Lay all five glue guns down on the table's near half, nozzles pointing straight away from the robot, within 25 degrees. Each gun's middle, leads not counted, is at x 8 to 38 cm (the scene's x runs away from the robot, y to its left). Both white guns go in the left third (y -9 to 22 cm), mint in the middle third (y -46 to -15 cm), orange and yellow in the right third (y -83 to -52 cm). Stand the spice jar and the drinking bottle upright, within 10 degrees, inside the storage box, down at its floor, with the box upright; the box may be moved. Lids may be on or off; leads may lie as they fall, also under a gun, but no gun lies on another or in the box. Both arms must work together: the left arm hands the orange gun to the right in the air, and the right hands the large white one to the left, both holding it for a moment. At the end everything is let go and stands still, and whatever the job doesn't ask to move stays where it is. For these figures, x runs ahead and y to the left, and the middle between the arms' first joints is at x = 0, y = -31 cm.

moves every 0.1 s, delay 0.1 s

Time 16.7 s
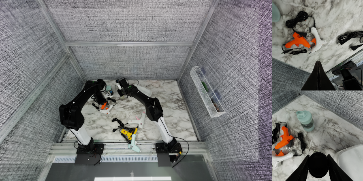C551 R471688401461576552580500560041 L426685364501600499562498421011

R580447520514515508490 L516530518499473501532
R573444523518515510490 L520539522498468501520
R569443525520515510490 L519542522498466501526
R572445526521516509490 L517537523500465501517
R571447527521516508490 L510524517501474501509
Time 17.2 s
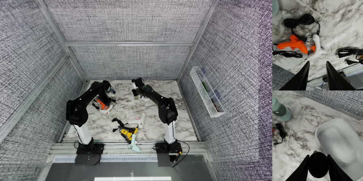C551 R506687402473578557591501542041 L433697371500600497584498446052

R568448527521516506490 L506515510501483501500
R540449525521511506490 L502508506500491501500
R516449523521506505490 L501506503500495501500
R500451522520502505490 L501506502499497501500
R494452520520500505490 L500507500
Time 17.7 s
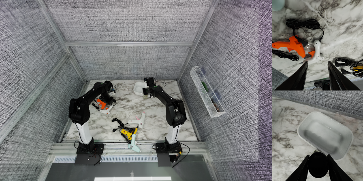C551 R522686404480577561595500531041 L434698372501600499590499455052

R494452520519500505490 L500507500
R494452520519500505490 L499506500
R494454519518500504490 L499503500
R494462518516500504490
R494472516513500503490
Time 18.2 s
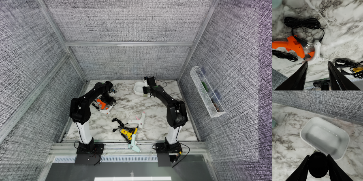C551 R521678406478569569595500531041 L433700372500600498590499456052

R495483513509500502490
R496490509506500501490
R498494506503500500490
R499496504
R500499502
